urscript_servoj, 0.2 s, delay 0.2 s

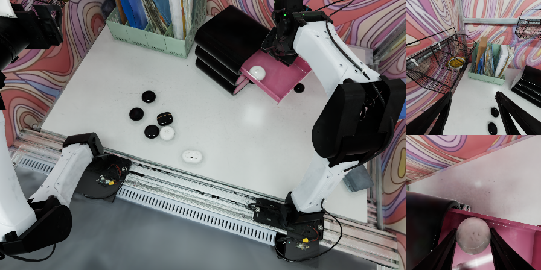R joints 23 111 97 -46 15 38, 466 -156 158, 56 -5 -83, -29 -95 -14, 51. L joints 26 35 68 -50 11 3, 198 362 387, 93 23 -27, 24 -97 0, 72. Camera -96 -66 696, 38 10 -92, 28 -96 0
servoj([0.4017, 1.9436, 1.6944, -0.7942, 0.2622, 0.6588]) # right
rq_move(120) # right
servoj([0.4529, 0.6118, 1.1938, -0.8676, 0.1996, 0.0556]) # left
rq_move(63) # left

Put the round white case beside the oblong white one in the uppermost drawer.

servoj([0.4018, 1.9402, 1.6901, -0.7949, 0.2683, 0.6667]) # right
rq_move(80) # right
